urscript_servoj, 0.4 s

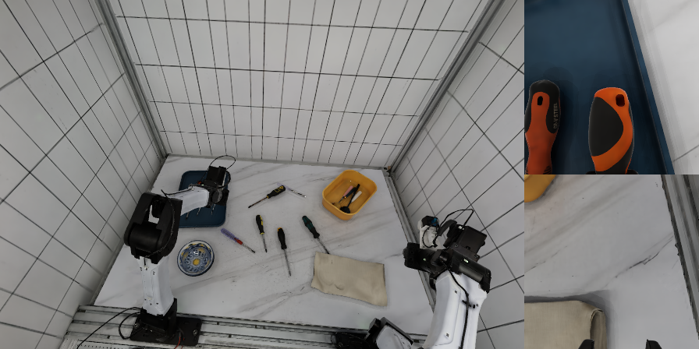R joints -36 56 51 -53 -14 -21, 226 -416 175, 55 -10 -83, -18 -98 -1, 30. L joints -11 113 71 -13 -13 0, 485 244 47, 59 9 -80, -8 -98 -17, 17. Camera -107 21 857, 67 4 -74, 8 -100 2
servoj([-0.6272, 0.9841, 0.8849, -0.9202, -0.2502, -0.3623]) # right
rq_move(172) # right
servoj([-0.1941, 1.9796, 1.2472, -0.2232, -0.2189, 0.0071]) # left
rq_move(208) # left

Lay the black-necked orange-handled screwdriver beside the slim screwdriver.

servoj([-0.1640, 1.9932, 1.2026, -0.0996, -0.2274, 0.0194]) # left
rq_move(255) # left
